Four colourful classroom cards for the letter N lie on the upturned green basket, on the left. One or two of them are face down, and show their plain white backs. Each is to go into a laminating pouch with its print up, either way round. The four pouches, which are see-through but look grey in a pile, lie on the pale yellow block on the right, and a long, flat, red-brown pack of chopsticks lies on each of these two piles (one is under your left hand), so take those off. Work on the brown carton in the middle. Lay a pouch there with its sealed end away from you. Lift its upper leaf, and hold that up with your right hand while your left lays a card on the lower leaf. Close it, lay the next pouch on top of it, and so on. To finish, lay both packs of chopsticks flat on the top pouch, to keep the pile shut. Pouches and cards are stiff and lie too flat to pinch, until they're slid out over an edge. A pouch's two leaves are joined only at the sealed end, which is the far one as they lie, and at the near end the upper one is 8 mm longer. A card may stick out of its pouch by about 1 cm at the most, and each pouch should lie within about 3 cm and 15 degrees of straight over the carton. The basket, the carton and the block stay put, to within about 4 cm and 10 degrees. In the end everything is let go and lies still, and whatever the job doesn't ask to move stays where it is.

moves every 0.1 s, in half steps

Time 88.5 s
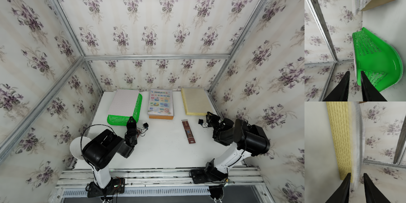C550 R610683372489525596503403526030 L461665355482509598500600491023

hold
R501502507 L501500507
R502502514 L502502514
R504502521 L504502521
R507494527 L505504524
R511488525 L499504517
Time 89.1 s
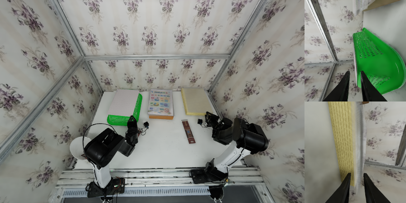C550 R609685373488527596503404527030 L462665357482508598500600492023

R510490516 L499506517
R510494511 L499506517
R511494509 L498506519
R511494509 L500506520
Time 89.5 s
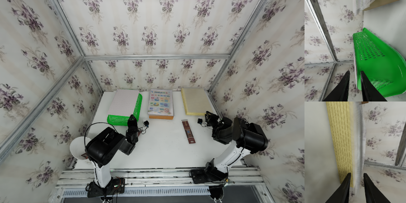C550 R610684374488526596502404526030 L462665359482508598501600492023

R511494509 L500506520
R507494508 L501506518
R505498504 L499506513
L499506508
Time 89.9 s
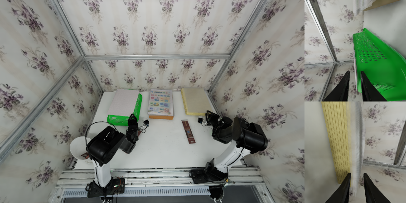C550 R611684375489525596502403525030 L462665361482508598501600492023

L498506505
L498504505
L498504505
L498504504
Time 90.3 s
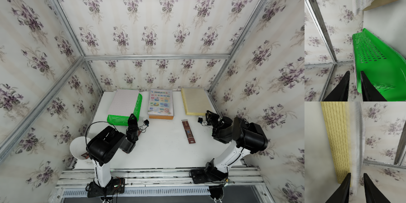C550 R611684375490525596502403526030 L462666362482508598501600492023

L499504502
hold
hold
hold
hold
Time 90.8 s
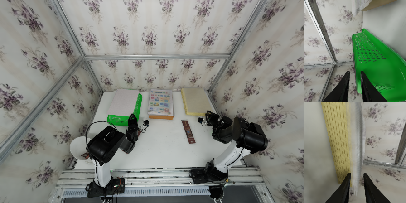C550 R611684375490526596503403526030 L462666362483509598500600491023

R500500500500500500470 L500500500499498502477
R500500500500500500470 L500500500499498502477
R500500500500500500488 L500498500500500500492
hold
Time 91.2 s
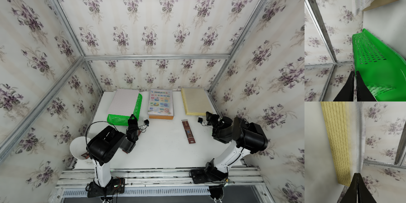C550 R611684375490525596503403526003 L462666362483509598500600491004

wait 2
R499500487 L497502488502500501497
R498502475 L497502477506500501497
R497502463 L495502467511500500497
R496502456 L495502463514500498497
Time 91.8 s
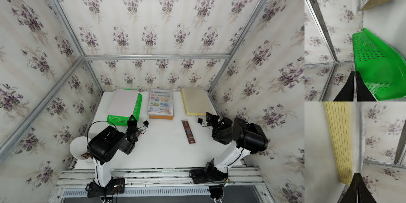C550 R610684373490525596502403526003 L461666360483507598500600493003

R496500465 L498498471512500499497
R499500478 L500494480508498497497
R498500486 L503494488
R499500488 L502496490
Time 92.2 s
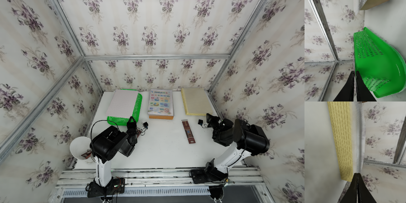C550 R610684371490525596503403526003 L460667358482504598500600496003

R499500488 L503496493
R499500488 L503496493
R499500488 L503496493
R499502493 L501496494
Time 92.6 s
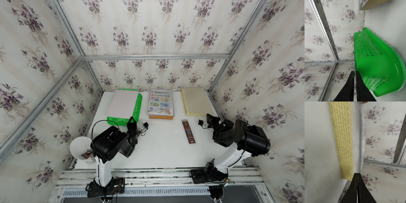C550 R610684370490525596503403526003 L461667357482504598500600496003

R497502497 L501494498
L500496500
L499496502
hold
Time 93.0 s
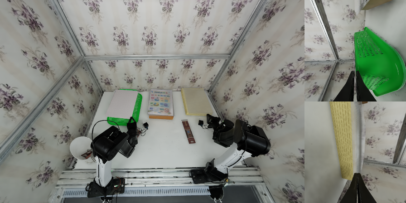C550 R610684370489525596502403526003 L461666357482503598500600497003

hold
hold
hold
R500502500499500502530 L502500501500502500523
R500502500499500502530 L502500501500502500523
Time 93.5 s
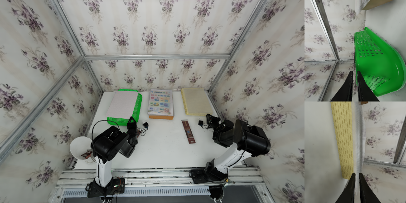C550 R610684369489526596503404527021 L461666357482503598501600498017

R502498501500500500521 L502500501500502500517
R503492503
R503490503
R503490503
R492490507507502499500 L486502498
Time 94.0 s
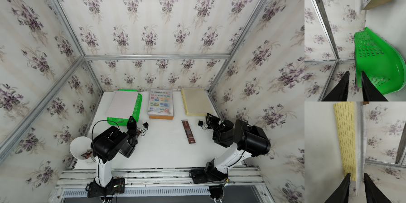C550 R610685369489527596504404528031 L461666356482502598501600498025

R484492510510502498500 L473502497497502501500
R479492512512502499500 L461502493495502502500
R472500514510502498500 L454498495
R475506513509504500500 L457488494498504499500
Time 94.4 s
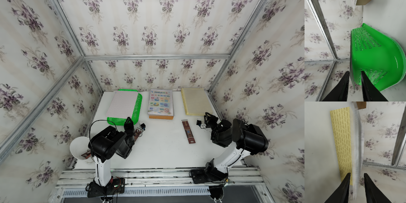C550 R605683371487523597502403523031 L455668356481506598499600494025

R476506513509506500500 L460484495498504499500
R479504512512508499500 L460484495498506499500
R479502512512508499500 L463488494496506498500
R490500508509508500500 L477496496496506500500
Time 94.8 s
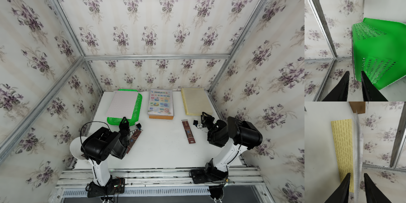C550 R600684373486519597502402520031 L447667355482506598500600494025

R499498506507508499500 L493498497496504500500
R507496503506508501500
R506502501504506500500
R504506500 L501494498
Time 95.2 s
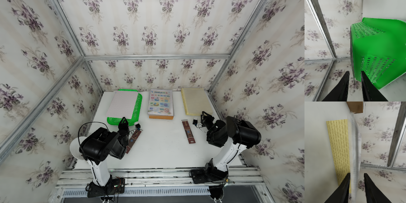C550 R600683373488517598501401517031 L447667355483508598500600492025

R504510500 L501494498
R503508499 L500494500
hold
L498504499
